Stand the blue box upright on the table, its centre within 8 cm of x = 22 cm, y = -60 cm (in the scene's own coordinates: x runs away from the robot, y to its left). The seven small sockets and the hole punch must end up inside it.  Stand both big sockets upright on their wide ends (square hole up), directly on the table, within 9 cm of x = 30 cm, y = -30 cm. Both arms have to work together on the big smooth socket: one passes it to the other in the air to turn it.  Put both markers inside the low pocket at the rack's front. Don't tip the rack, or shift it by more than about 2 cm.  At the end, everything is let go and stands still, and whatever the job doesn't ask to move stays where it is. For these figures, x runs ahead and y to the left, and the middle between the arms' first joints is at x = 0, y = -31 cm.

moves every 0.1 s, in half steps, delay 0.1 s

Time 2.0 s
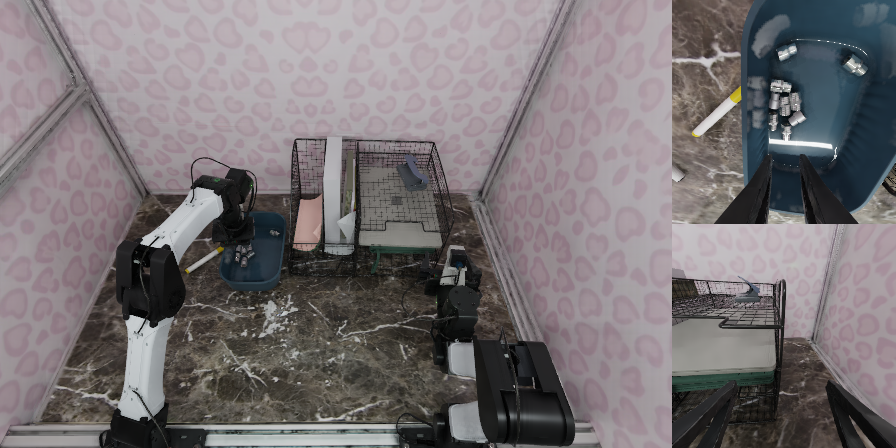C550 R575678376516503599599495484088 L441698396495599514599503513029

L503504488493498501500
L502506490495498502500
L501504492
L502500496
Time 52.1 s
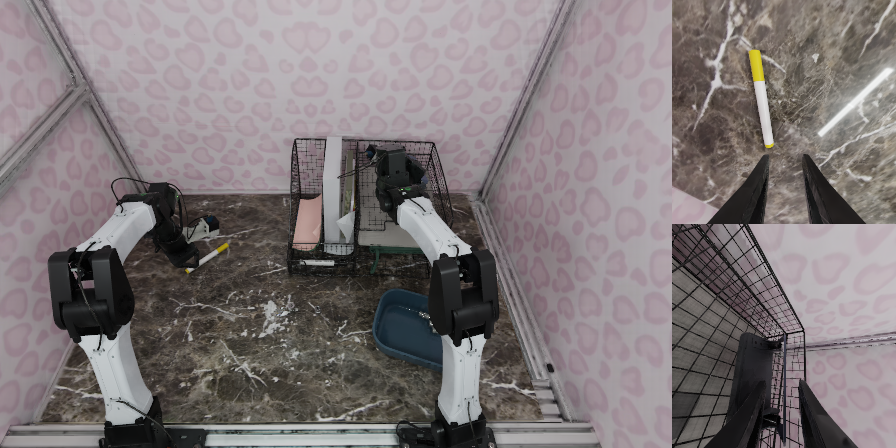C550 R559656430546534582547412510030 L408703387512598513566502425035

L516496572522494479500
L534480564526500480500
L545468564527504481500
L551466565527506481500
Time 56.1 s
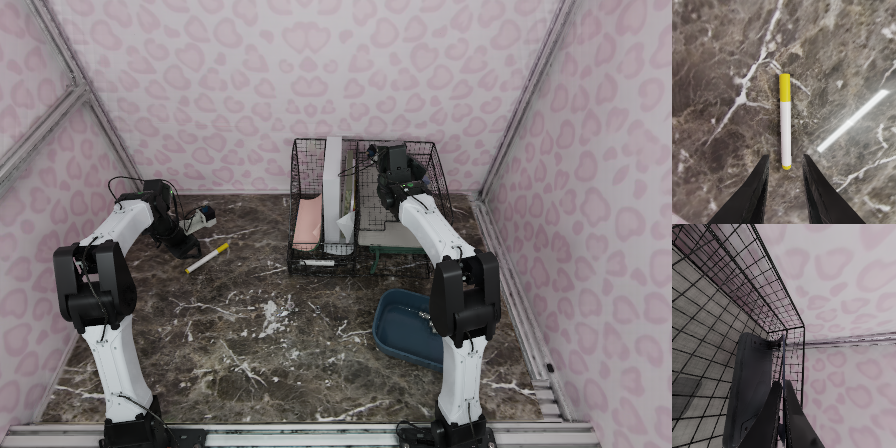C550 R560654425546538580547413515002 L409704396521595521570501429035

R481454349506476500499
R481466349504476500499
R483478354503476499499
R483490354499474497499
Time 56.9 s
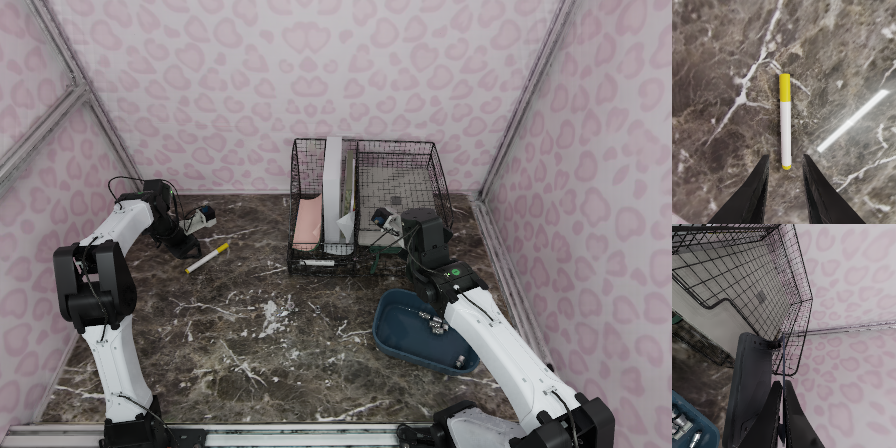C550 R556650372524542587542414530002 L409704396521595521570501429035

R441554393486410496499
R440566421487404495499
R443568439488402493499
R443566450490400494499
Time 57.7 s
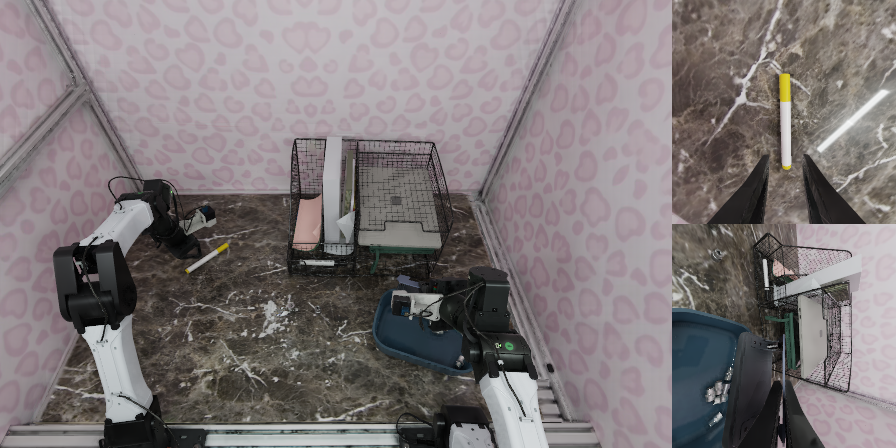C550 R552669347465555576507421561002 L409704396521595521570501429035

R481600499505454498499 L499498508504498502500
R482596506509470499499 L507516518
R488582514515482500499 L515536530506498500500
R490568518517488501499 L522558531
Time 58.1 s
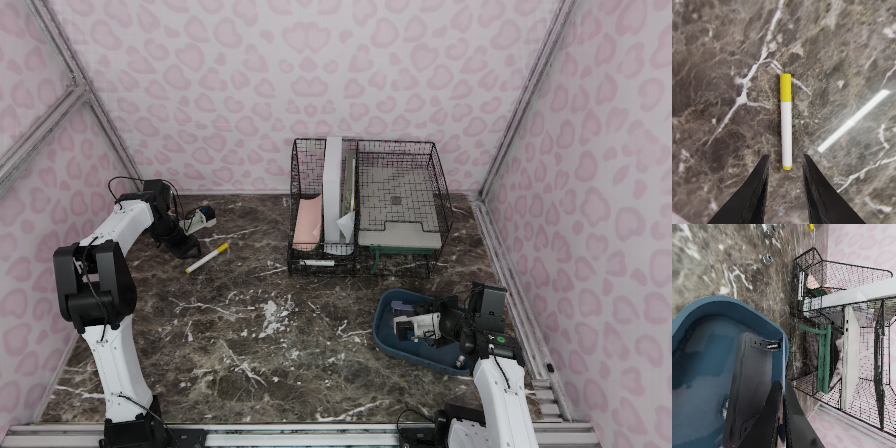C550 R552689345453561564495426567002 L409704397520595522570502429035

R489564517516488502499 L525578528
R488552508509488504499 L521582517496498500500
R485542500504490506499 L514578512491498501500
R487518501505490504499 L507560509492496499500
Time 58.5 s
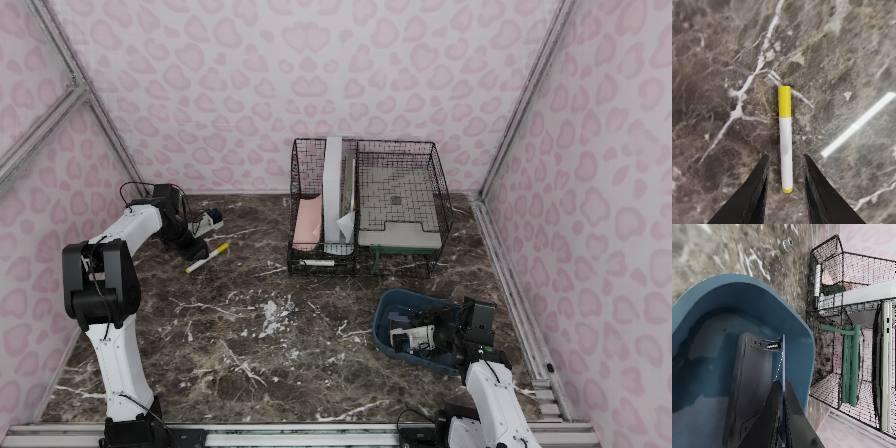C550 R552702345453562563494427568002 L412710399520595524569503428035

R486502503507490505499 L504546506494496500500
R488496504507490505499 L502536505
R487498501505490504499 L502534505
R487500499504490506499 L503534503494498500500
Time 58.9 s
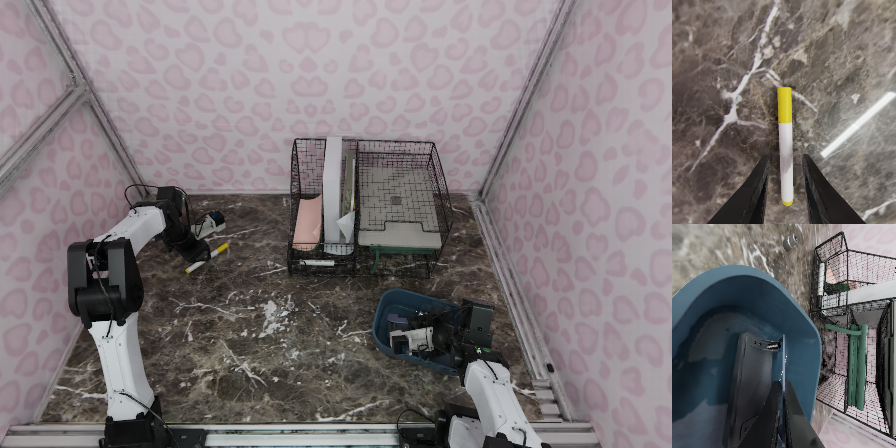C550 R552703345453561563494426567002 L412712400520595524569503428035

R486500498502490505499 L504534502494498500500
R488500497502492505499 L504530502
R490498498503494503499 L503518503
R494498500 L502504505
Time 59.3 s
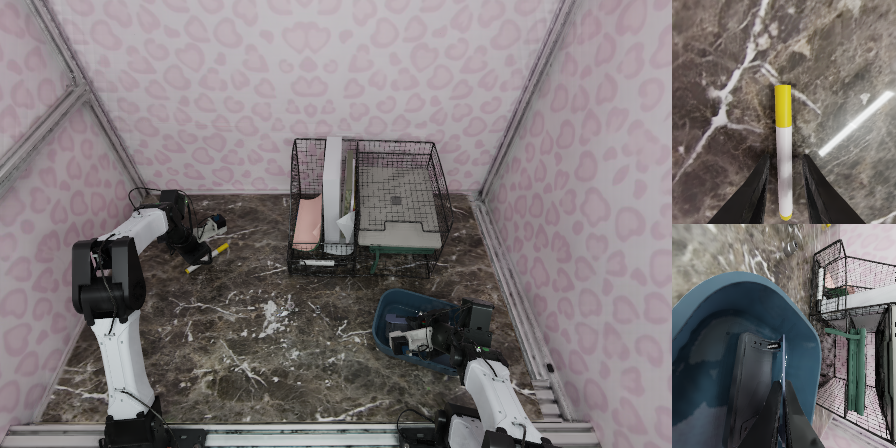C550 R550704345450560562493425566002 L412716399520596521570501429035

L500498504
L500496504
L498496504
L499496502
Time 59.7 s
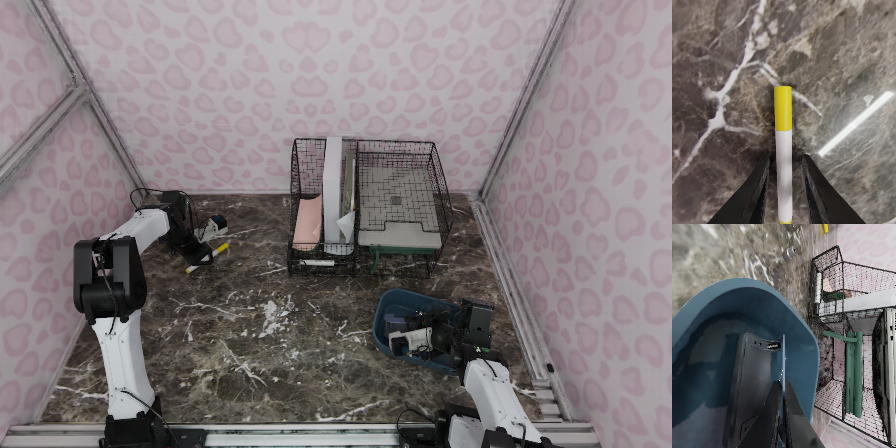C550 R550703345448559562493424565002 L413717400520596521570501429035

L499496502
L499496502
L499496502
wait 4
R503502499498500499528 L500500500500500500465
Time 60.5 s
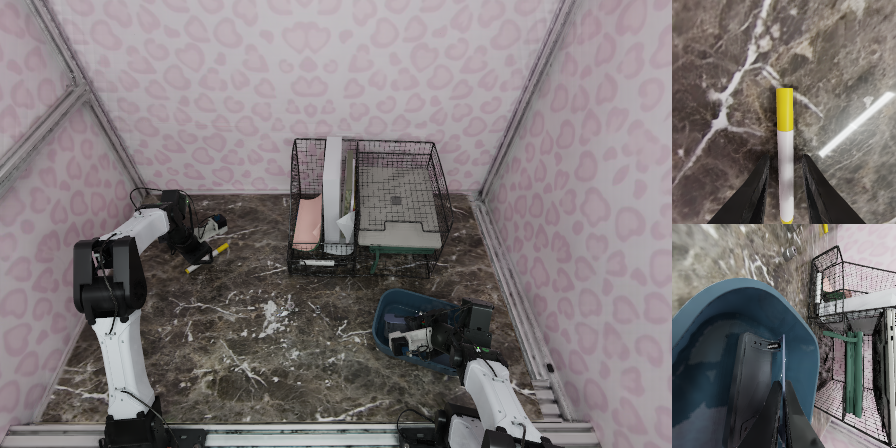C550 R550703345448559562493424565002 L413716400520596521570501429035

R503502499498502499528 L500500500500500500465
R499508491494500500518 L500502494498500499484
R495514481489498500500 L501502487496500500488
R506498459485500500500 L502472486496504500488
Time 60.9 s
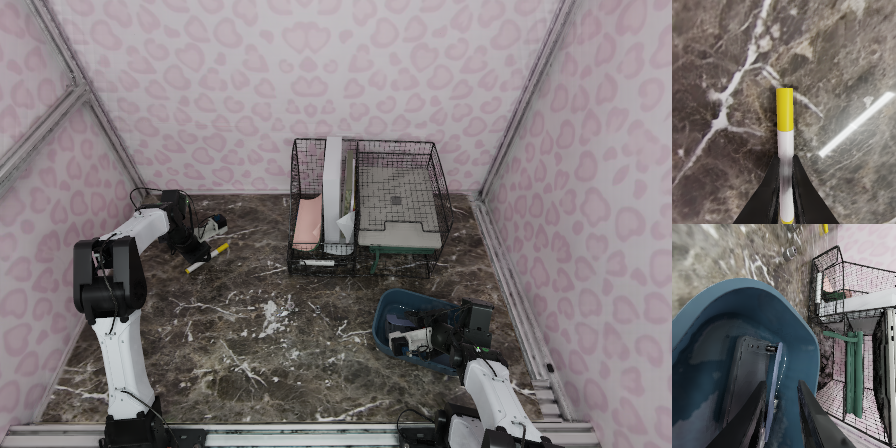C550 R550703345448559562493425566029 L413716400520596521570501429014

R517478438483504499500 L501442481496508500488
R523432455490506504521 L509408463506520502490
R519402480494504510521 L518384442514530504490
R509414499493500512523 L528378401519540506490
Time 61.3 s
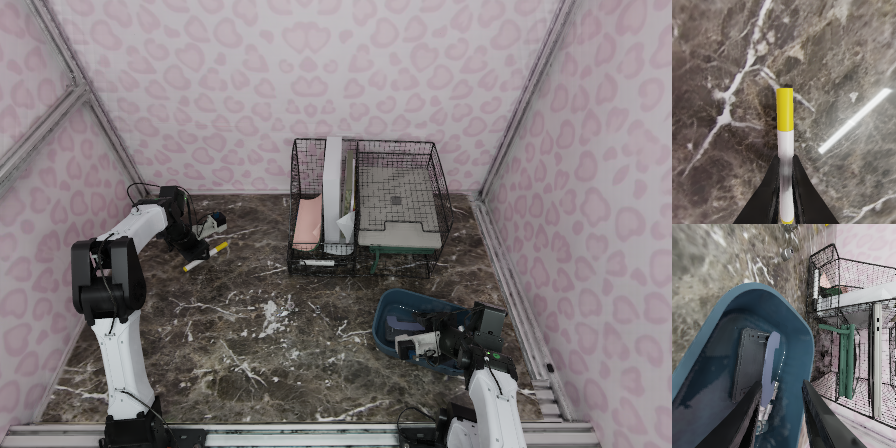C550 R554696341451559564495425565043 L413711398520596520567501426014

R506444507491500511512 L539382375521544507490
R496480498488498508506 L562406368519546506490
R497496492489500506500 L578424376519546506490
R496502490492500503500 L609446411517544505490
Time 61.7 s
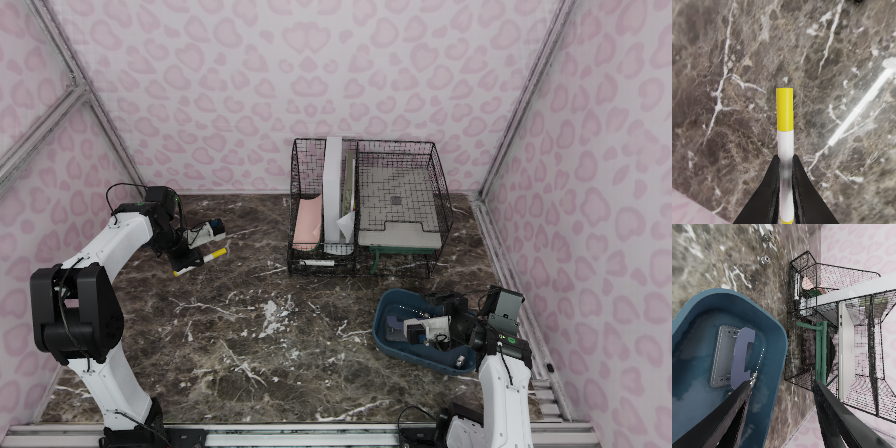C550 R555686344450557565498424565060 L419694380522595524551510415014

R496502490494500504500 L630458439517540505490
R497500492495500502500 L645474476517536505490
R497502492495500502500 L648488495516530504490
R499502493 L644494513516526504490
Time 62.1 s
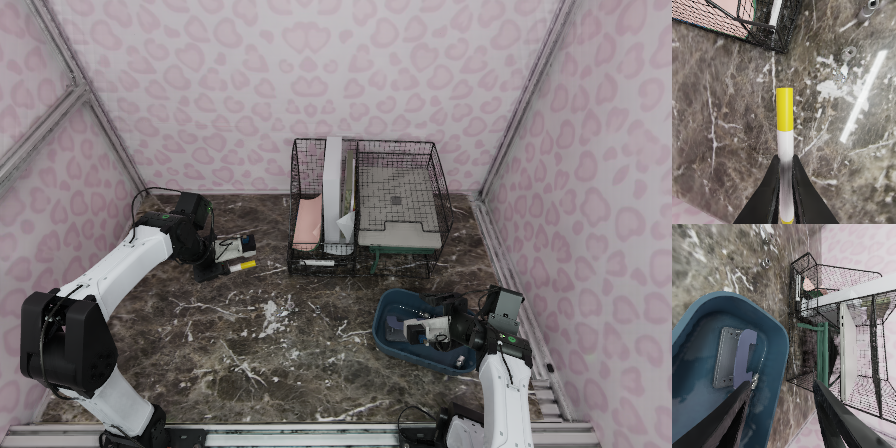C550 R555686343449558564498425566060 L442687370526593525527518405014

L644496528514524504490
L645500543514522504490
L641502546512520503490
L634506558512518503490
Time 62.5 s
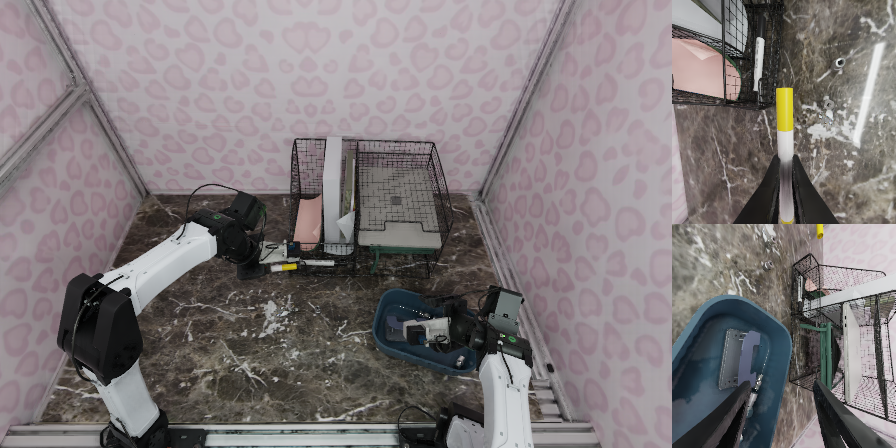C550 R555686342448559562499427568060 L468688373528593525509523403014

L628508567510516502490
L616520575509512499490
L606530577510510498490
L569556564508506497490
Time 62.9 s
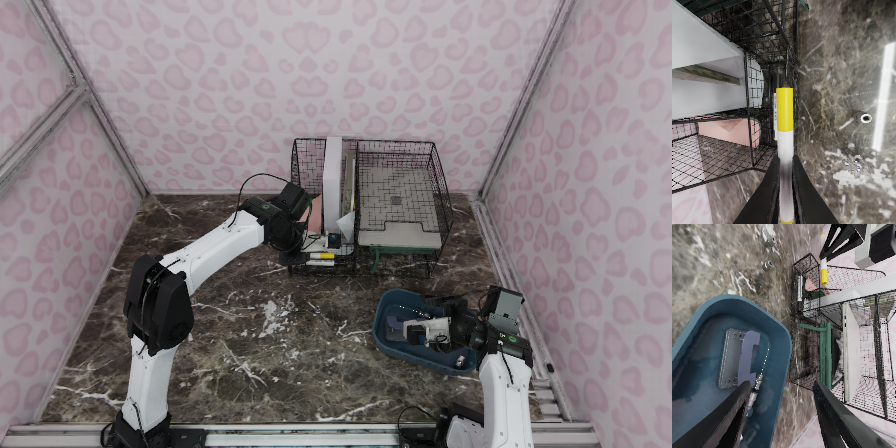C550 R555686342448559563499427568060 L490690385531591528499530404014

L539574551508504497490
L511582535504502500490
L504580532504500500490
L499570523502500501490
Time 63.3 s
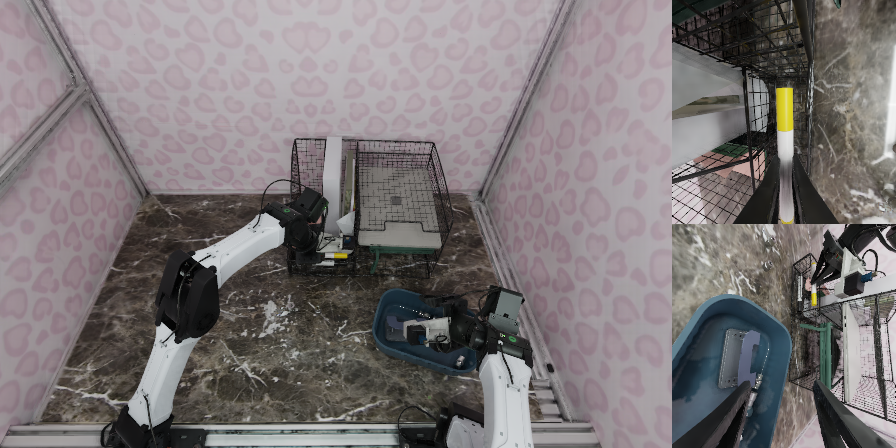C550 R555686342449559563499427568060 L498701391532591528497531405014

L495560517
L492540514500500500490
L491522511
L491514511500498500514
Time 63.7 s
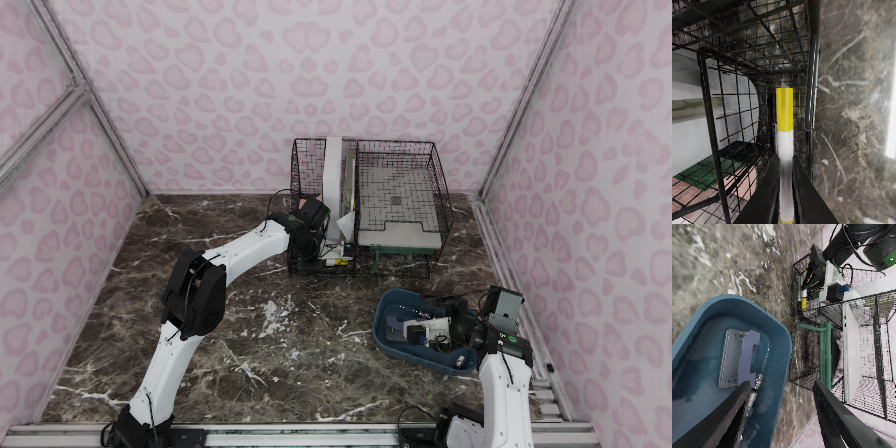C550 R555686342449559563499427568060 L498709392531591527496530405014

L492510510500498500512
L491512505499498502510
L488514504
L487490490497500503500
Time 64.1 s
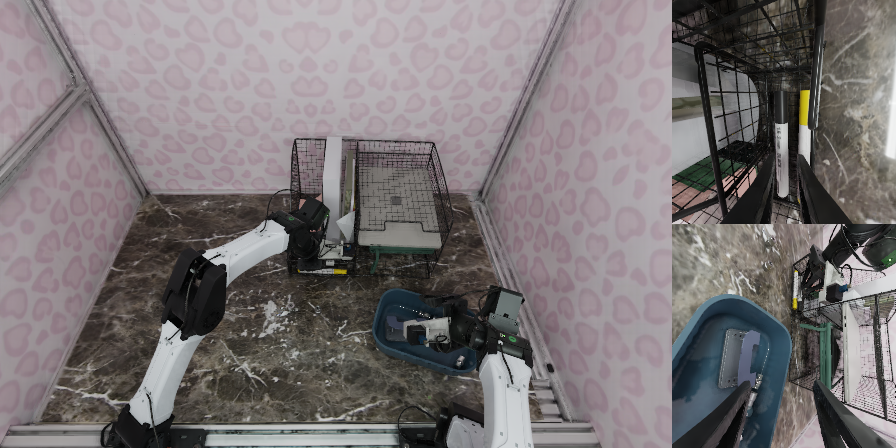C550 R555686342449559563499427568060 L498709392531591527496530405025

L486468477493500506500
L485434468494500504500
L489400465
L481378453503498499514
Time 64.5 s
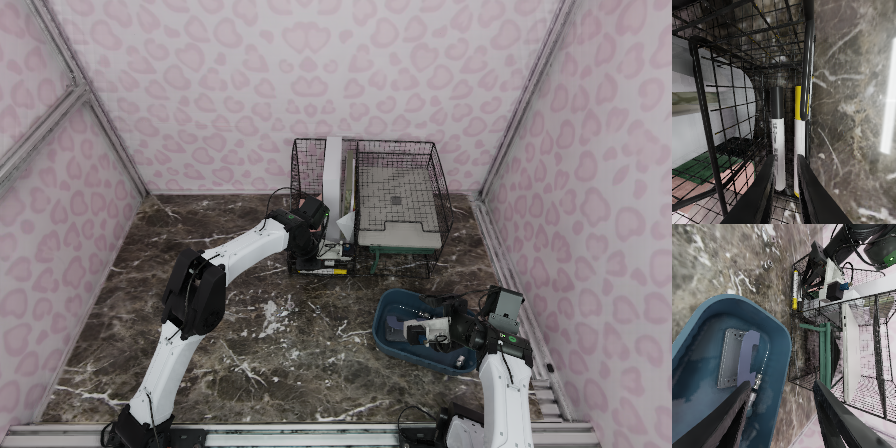C550 R555686342449559563499426568060 L496708390529593525496527404025

L476358442506498496514
L470366433507500494524
L465392429507500494517
L465434438501498498516
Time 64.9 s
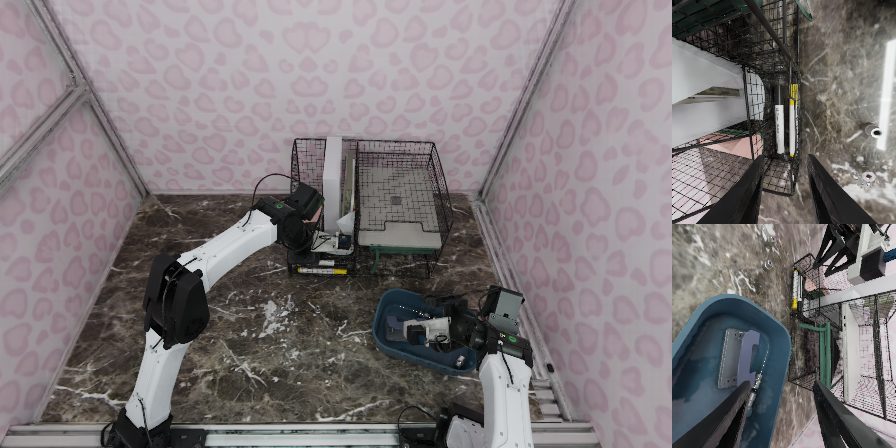C550 R555686342449558563499426568060 L493690384530591527496530405049

L473462450500498500507
L486476470
L491482479
L496476488
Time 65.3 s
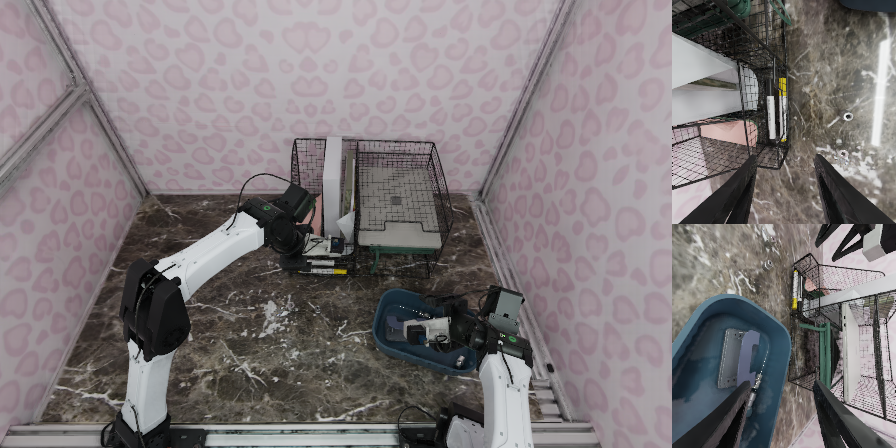C550 R555686342449558563499426568060 L489686378530592526496529404060

L498474488
L498474488
L496474488
L498476490
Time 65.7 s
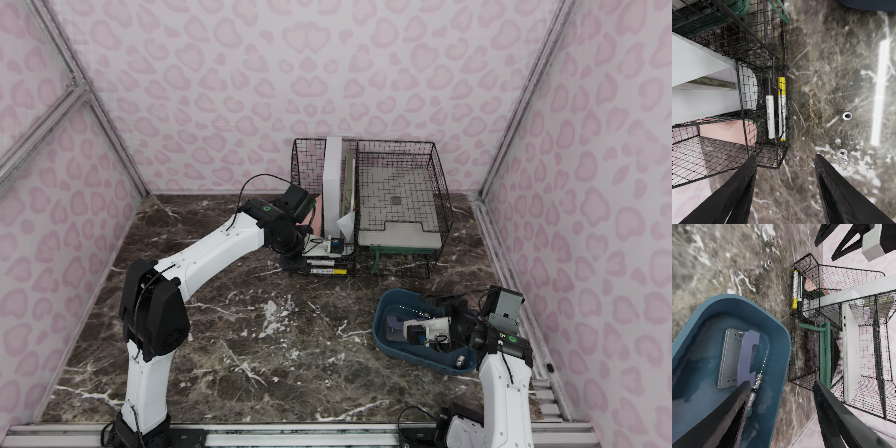C550 R555686342449558563499426568060 L489686378529592527496529404060

L498482495
L499494497
L499506497
L498508499
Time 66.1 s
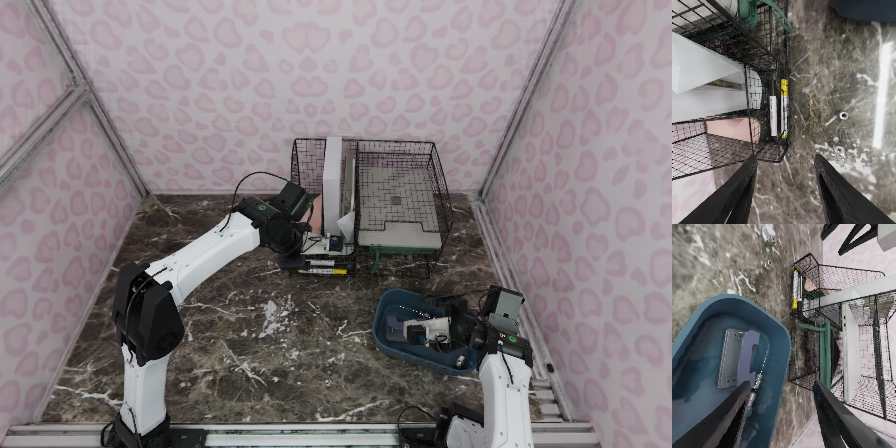C550 R555686342449558563499426568060 L489682377531591529497531405060

L500506500
hold
hold
hold
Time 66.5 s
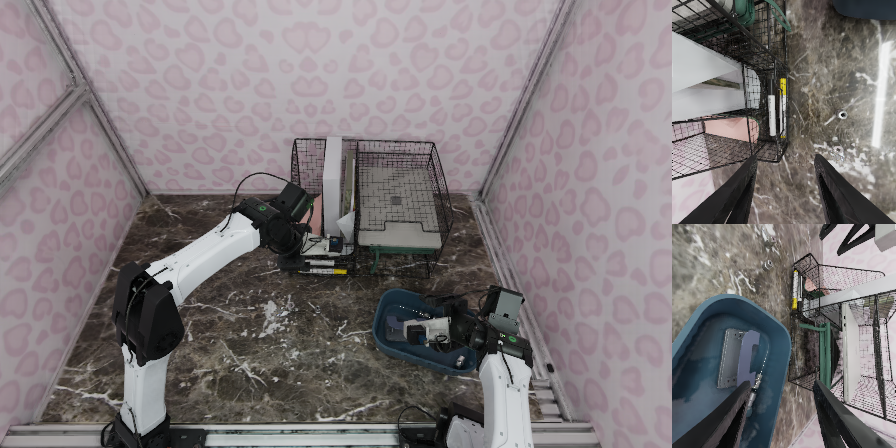C550 R555686342449558563499426568060 L489683376530591528497531405060

hold
hold
hold
hold
